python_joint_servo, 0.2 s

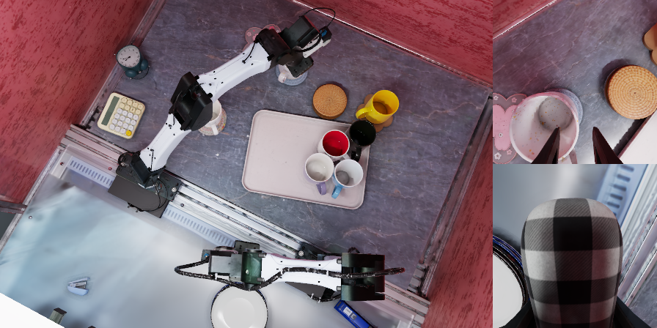R joints 113 82 52 -52 1 6, -96 -64 82, -3 12 -99, 96 29 0, 65. L joints -28 135 129 -54 3 5, 506 28 143, 41 -28 -87, -56 -83 0, 34. Camera -53 -59 1299, 17 9 -98, 44 -90 0
right.servo_j([1.969, 1.439, 0.910, -0.908, 0.015, 0.097])
right.gripper.move(0.065)
left.servo_j([-0.484, 2.361, 2.252, -0.936, 0.056, 0.092])
left.gripper.move(0.034)

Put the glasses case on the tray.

right.servo_j([1.969, 1.439, 0.910, -0.909, 0.011, 0.096])
right.gripper.move(0.061)
left.servo_j([-0.484, 2.361, 2.248, -0.936, 0.052, 0.094])
